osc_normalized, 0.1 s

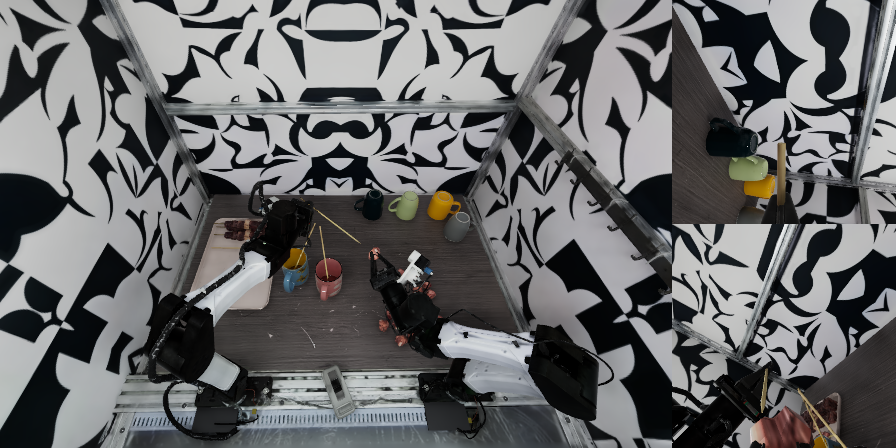R 270 -79 269, 93 34 14, 28 -42 -86, 17. L 449 102 276, 91 -32 -26, 20 -19 96, 3. Camera -128 41 909, 62 -2 -78, -2 -100 1

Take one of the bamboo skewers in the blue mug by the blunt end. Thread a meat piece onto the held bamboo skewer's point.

[0.002, -0.001, -0.004, -0.003, 0.007, -0.002, 0.71, 0.000, 0.000, -0.003, 0.000, 0.000, 0.000, 1.00]
